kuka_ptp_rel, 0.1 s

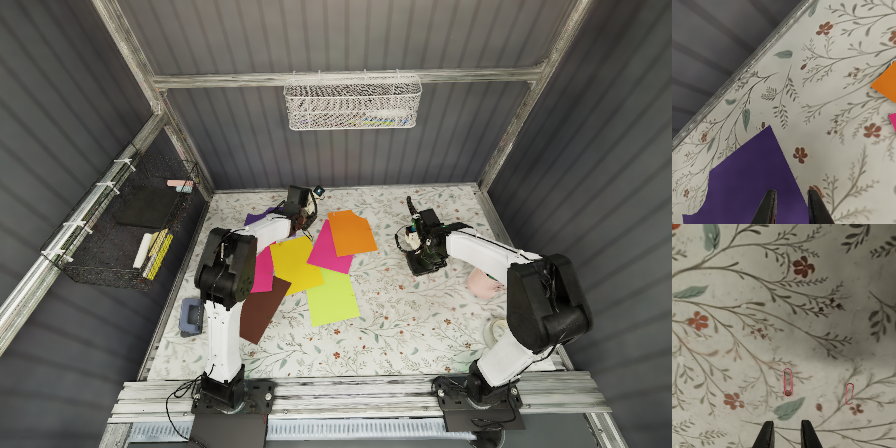R joints 14 98 63 -44 0 1, 326 -215 62, 18 5 -98, 25 -97 -1, 17. L joints -18 125 88 -7 -13 29, 560 156 85, 75 -2 -67, -45 -75 -49, 20. Camera -79 23 821, 62 2 -79, -1 -100 -3

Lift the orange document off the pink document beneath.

R: GRIP(17.0)
L: PTP_REL {A1 -1.01, A2 2.21, A3 3.87, A4 -2.30, A5 -0.33, A6 -4.90}
L: GRIP(18.7)
